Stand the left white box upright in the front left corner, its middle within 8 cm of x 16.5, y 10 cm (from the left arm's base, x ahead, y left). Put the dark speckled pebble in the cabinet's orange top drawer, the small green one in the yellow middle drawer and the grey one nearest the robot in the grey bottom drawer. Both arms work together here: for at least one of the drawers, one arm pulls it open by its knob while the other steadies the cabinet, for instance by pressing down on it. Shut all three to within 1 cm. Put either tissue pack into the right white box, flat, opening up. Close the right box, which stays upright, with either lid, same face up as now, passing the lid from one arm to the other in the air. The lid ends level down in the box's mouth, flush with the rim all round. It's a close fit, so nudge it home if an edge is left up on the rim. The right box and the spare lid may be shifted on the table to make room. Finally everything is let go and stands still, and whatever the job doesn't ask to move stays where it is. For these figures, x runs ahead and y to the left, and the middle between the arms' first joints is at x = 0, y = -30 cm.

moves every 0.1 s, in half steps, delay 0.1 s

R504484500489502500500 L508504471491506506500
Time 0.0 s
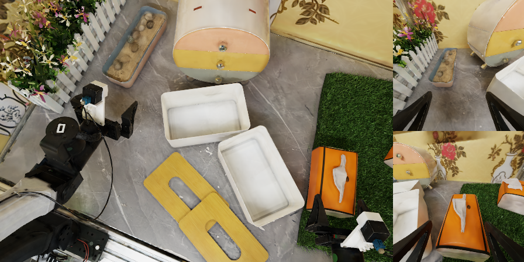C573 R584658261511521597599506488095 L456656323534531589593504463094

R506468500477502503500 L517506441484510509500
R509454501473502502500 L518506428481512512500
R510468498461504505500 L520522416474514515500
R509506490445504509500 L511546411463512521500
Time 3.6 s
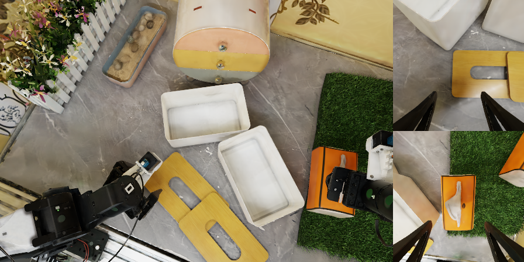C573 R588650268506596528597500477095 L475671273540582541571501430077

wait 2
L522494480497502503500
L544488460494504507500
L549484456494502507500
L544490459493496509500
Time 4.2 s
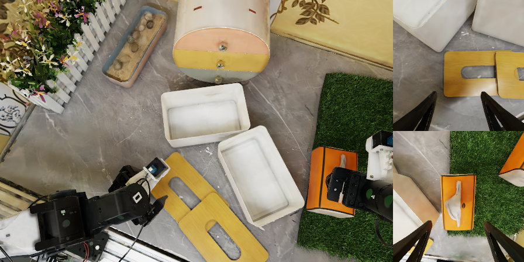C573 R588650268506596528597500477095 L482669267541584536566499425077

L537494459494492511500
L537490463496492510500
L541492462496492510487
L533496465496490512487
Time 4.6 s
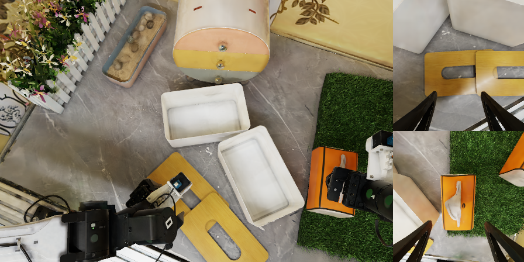C573 R588650268506596528597500477095 L491667259538587532565499424071

L531498466496492512493
L514502481497492510500
L508504488499492509500
L504504490500494511500
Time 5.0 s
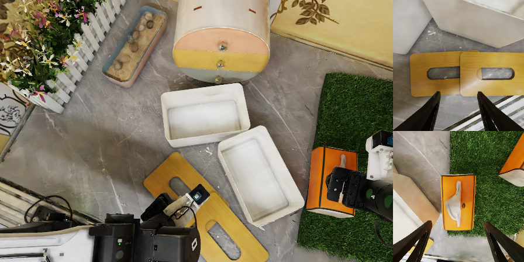C573 R588650268506596528597500477095 L497666253535589529566499425064

L509504485500496511500
L508504488499496509500
L503504492499496509500
L500506494501496508500
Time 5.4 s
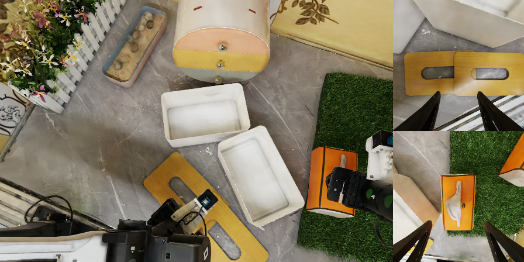C573 R588650268506596528597500477095 L501666250533590528566499425064

L501506493501498508500
L501506493501498508500
L501506493499498509500
L497506497500498506500
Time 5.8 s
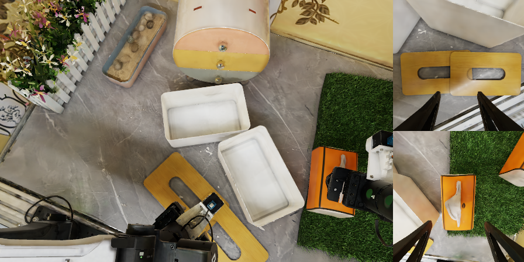C573 R588650268506596528597500477095 L503666248531591527566499425064

L491508499500498506500
L488508503500498506500
L488508503500498506500
L488508503500498506500
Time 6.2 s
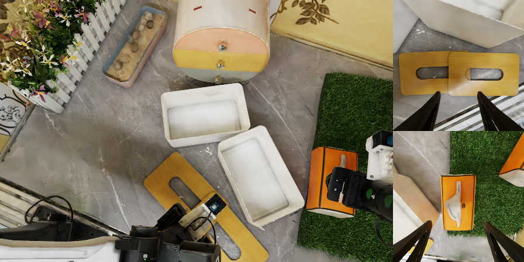C573 R588650268506596528597500477095 L503666248531591527567499425064

L488508503500498506500
L491508504
L493506503
L496504502
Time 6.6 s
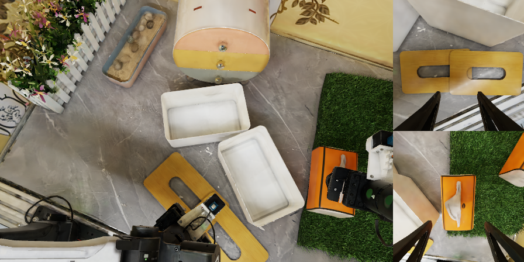C573 R588650268506596528597500477095 L502666248529592527567501426064

hold
hold
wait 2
R502524506 L508526510
R502546510 L516554517502502499500
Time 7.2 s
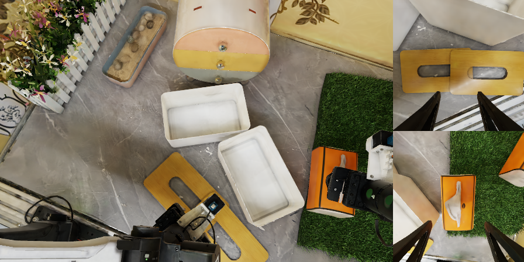C573 R588650268507596528597500477095 L502667248528592527567501426064

R503570514 L523576521
R501582513 L524588527502506499500
R502580516 L526568522500506496500
R502574521 L528548517499506492500
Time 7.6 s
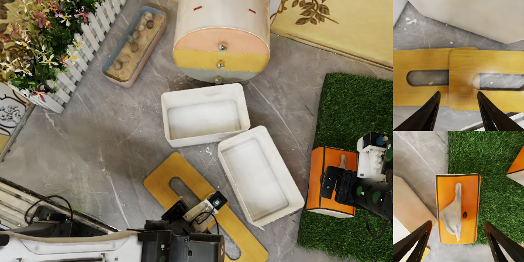C573 R588661270506596526597500477095 L504680252525593528567504426064

R504562520 L523522508499506492500
R502552516 L510516504500504496500
R502532510 L501510502
R502518504 L497508503
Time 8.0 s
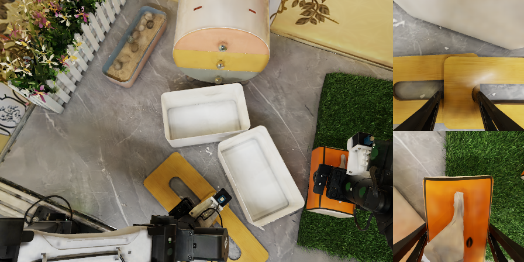C573 R589669273506596528597500477095 L508682252529592527567501425064

R499510498 L494510502
R500512494 L494510502
R498512490496498500494 L494508502500502500494
R498512490496498500494 L496506502500502500494
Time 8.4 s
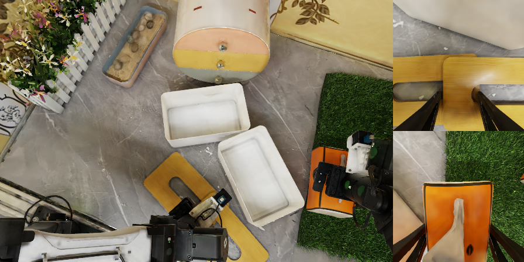C573 R589669274507595529597500477092 L508682252530591527566501425062

R498512490496498500488 L493506503501500502488
R499510492496498502488 L491504504500500504488
R500508494498500501488 L489504505500500504488
R500506494498500501488 L489504505500500504488
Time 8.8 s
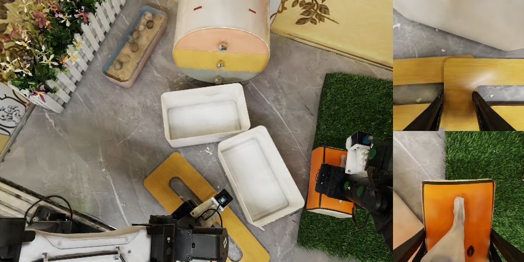C573 R589669273507596529597500477079 L509682252532591526565499424050

R500506494498500501488 L491504504502500504494
R500506494496500502488 L490504502502498504494
R500506494496500502494 L490504502502498504494
R498506494498500501494 L490504502502498504504
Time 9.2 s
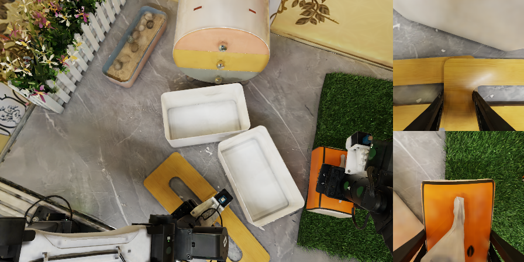C573 R589669273507596529597500477078 L509682252532591526565499424050

R497476486498500501494 L484480504
R495446476496500502504 L477458507
R493406477 L462434513
R492368481 L460414514
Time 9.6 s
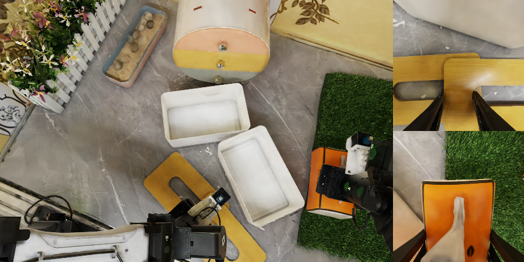C573 R588668271505597525597500477078 L504680253527593527566503425050

R475342502506492498500 L468386502500504494500
R454338508508484499500 L474366489499508492500
R427386501504474500500 L485364495499512492500
R415430493501468502500 L494370507498516490500
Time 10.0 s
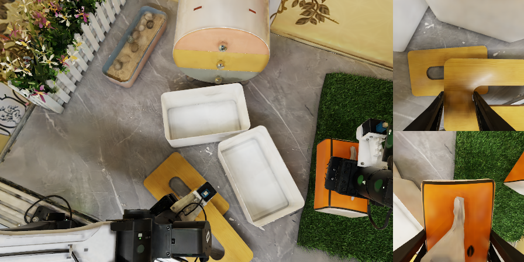C573 R583647275505596528599500484078 L497665255526593527564504424050

R418462490498468501500 L493390514499518492500
R419468496503466501500 L492420538498524494500
R419466509507466501500 L498438555499530492500
R420466515509466501500 L506448569497534488500
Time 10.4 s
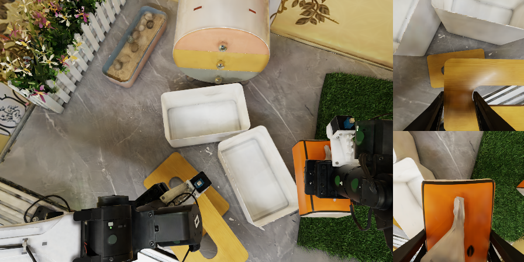C573 R569647273500597524600499501078 L492655262525594524560505420050

R419468520512466502500 L518450570498538486500
R420472522510466503500 L528450569499542481500
R425476522508468503500 L534450564503542480500
R442474521509474505500 L538456545503536480500
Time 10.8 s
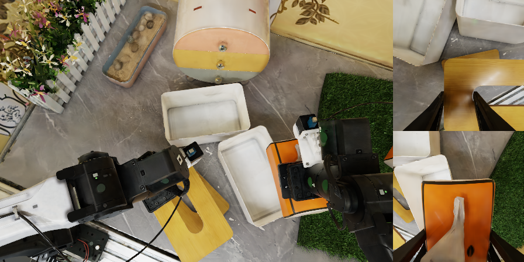C573 R557647274497597524598499519078 L487654276525595519551504414050

R450474520509478505500 L543460521503528481500
R457472517510480504500 L547460505504522479500
R456472518510482504500 L548458502504514479500
R459472517509482505500 L545458504504510479500
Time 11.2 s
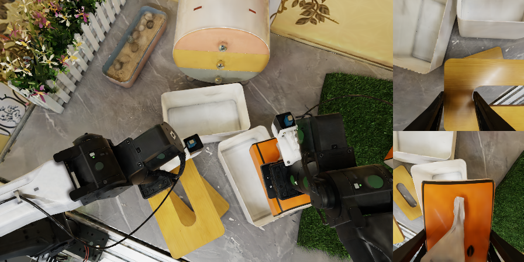C573 R550647275494597523596499528078 L487654278527595515543503410050

R465472521510486504500 L545458505504506479500
R471472518509488505500 L543458506504504479500
R472472516509488505500 L539464506503504481500
R473472518509488505500 L525478503504502488500
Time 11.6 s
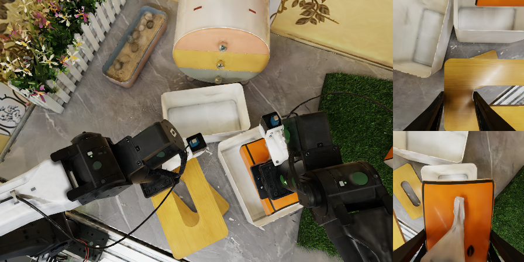C573 R546647276493597523594499534078 L491650278533593516541501409050

R472472516509488505500 L513490499501502493500
R476472514509490505500 L504496498
R481472512509492505500
R487472512509494505500
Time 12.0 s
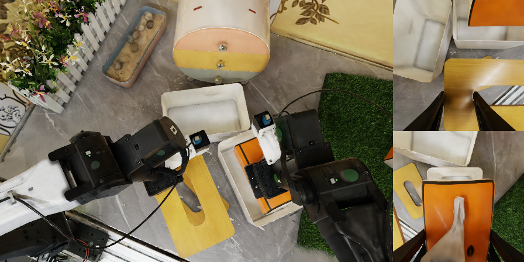C573 R544648276492597522593499537078 L493649279536592516541500409050

R490472513509496505500
R490472513509496505500
R490470513509496507500
R491476510507496506500
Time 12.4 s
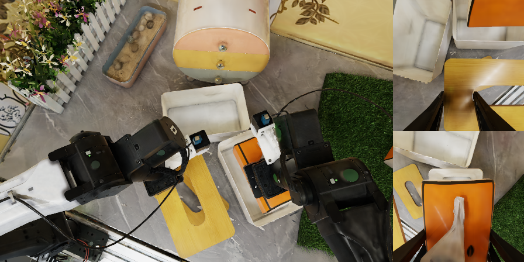C573 R543646277491597524593499538078 L493649279536592516541500409050

R493484505504498505500
R498490501
R500494500
R502496499
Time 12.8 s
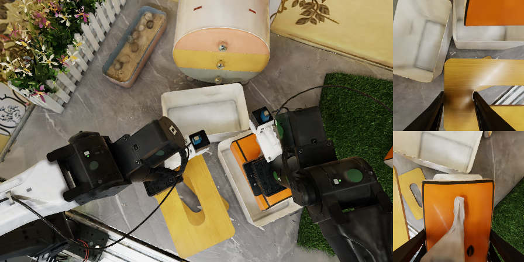C573 R542645278489596525592500539078 L493649279536592517541501409050

R502496499
R502496499
R502496499
R502496499
R502496499
R502496499
R502496499
R502496499
R502496499
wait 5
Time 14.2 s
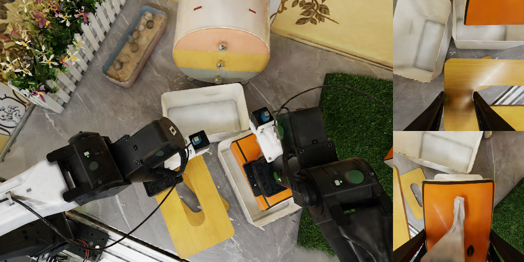C573 R542644278489596525592500539078 L493649279536592516540501409050

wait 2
R500530496
R501560491
R500564489
R500578496
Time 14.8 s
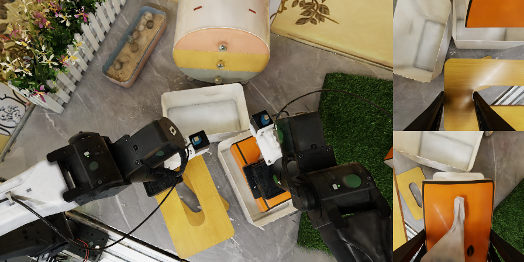C573 R543650275489596524592501539078 L493649279536592516540501409050

R499580509
R498574512
R497580510
R496586512
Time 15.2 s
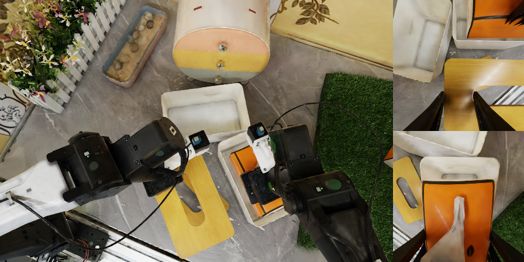C573 R543659275489596525592501539078 L493649279536592517540501409050

R497582510
R499574507
R497566510
R499554507
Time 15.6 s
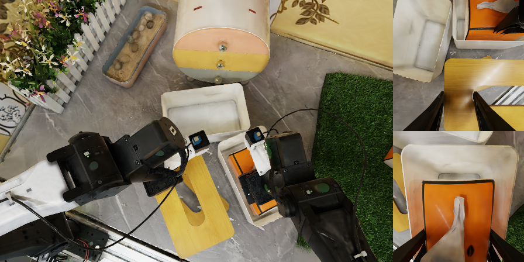C573 R542667276488595527592500539078 L493649279536592517541501409050

R501546502
R501538497495502498514
R500536496495502498510
R501538493492502497506
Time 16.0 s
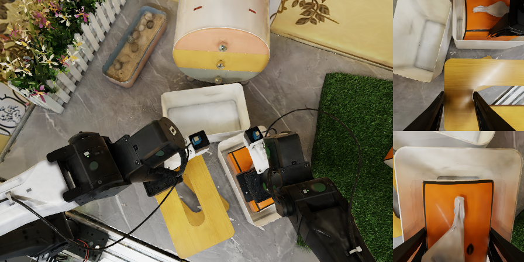C573 R542668278488595529592500539089 L493649279536592517541501409050

R503538490492502497500
R503538486490502497500
R501528487493500499500
R501514493
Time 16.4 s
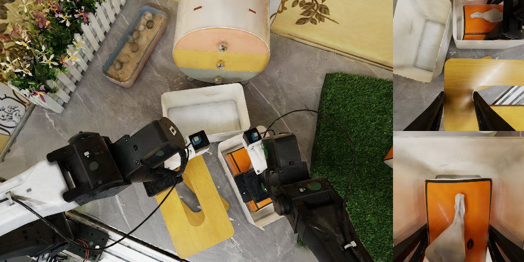C573 R542671277488595527592500539088 L493649279536592517540501409050

R505482485
R508452477
R510448477
R513420473
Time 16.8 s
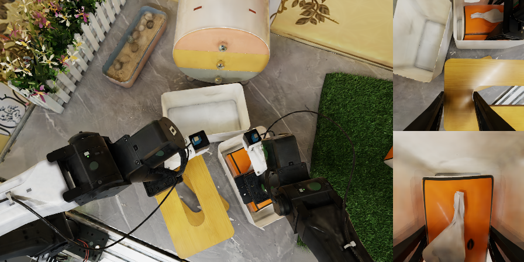C573 R543670275489596525592500539088 L493649279536592517540501409050

R515398479507500501500
R513390480510500503500
R523396482523500508494
R532408487531500513494
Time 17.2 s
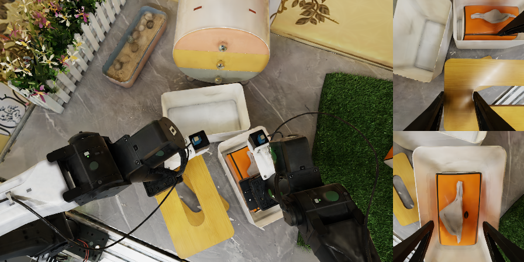C573 R544658273488595529592500538086 L493649279536592517540501409050

R536422492540498518488
R530434499544496519488
R521438509551492520492
R518436517554490521500
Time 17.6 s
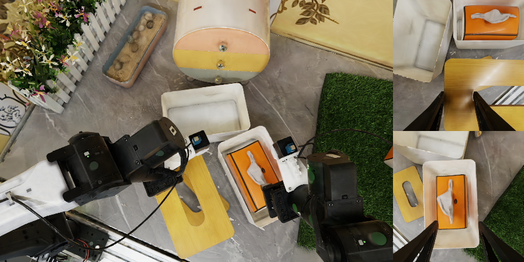C573 R551651270482587545594501535071 L493649279536592517540501409050

R515432522556490521500 L523496508
R512432525552490518500 L543494515497500499500
R507434523547490515500 L556490521
R499444520536490509500 L549488519
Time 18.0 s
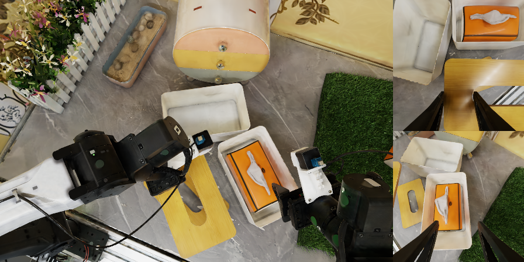C573 R555646271475575561594503535071 L496650280535592516540501408050

R495454515528492506500 L543486515
R492462512520492503500 L539484512496498495500
R494468507515494500500 L542486513496498495500
R496468506513494501500 L539488510497498497500
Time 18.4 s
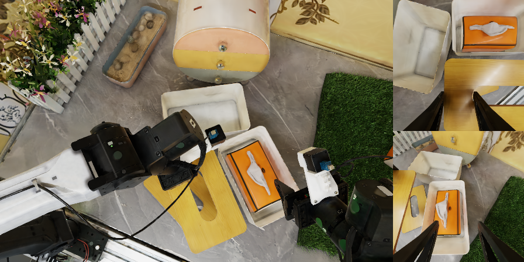C573 R555644272472570565593503536071 L501648282535592516540500408050

R498470505513494499500 L531492507
R498474505511496500500 L531492507
R499480503508498499500 L529492508495498498500
R502488504 L529492508495498498500
